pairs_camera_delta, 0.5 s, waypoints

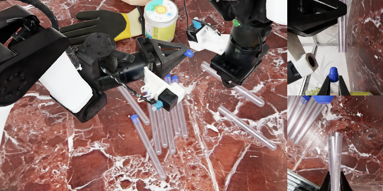R 176 -30 710, 0 51 86, 66 -64 38, 14. L 77 -92 737, 92 -32 21, -1 52 86, 14. Camera 708, 0 -51 -86

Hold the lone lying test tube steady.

R: position x=-8 y=-5 z=-8 rotation rx=+0.4 ry=-0.1 rz=+0.4 grip=-14 | L: position x=+3 y=+1 z=-2 rotation rx=-0.3 ry=-0.3 rz=-0.1 grip=-14
